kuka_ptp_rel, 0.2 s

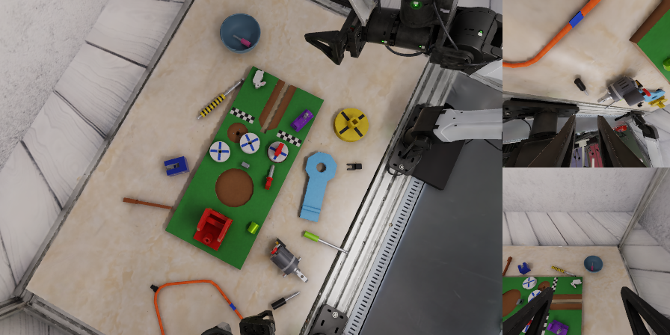R joints 0 62 62 -25 0 -1, 360 -308 316, 91 -1 -42, -1 -100 0, 93. L joints 11 80 55 -81 18 -17, 164 285 112, -19 -36 -92, 53 -82 21, 29. Camera 318 72 845, 6 -12 -99, -89 -46 0

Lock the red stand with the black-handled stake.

L: PTP_REL {A1 0.74, A2 1.07, A3 -0.67, A4 1.30, A5 -0.73, A6 -7.30}
L: GRIP(29.2)
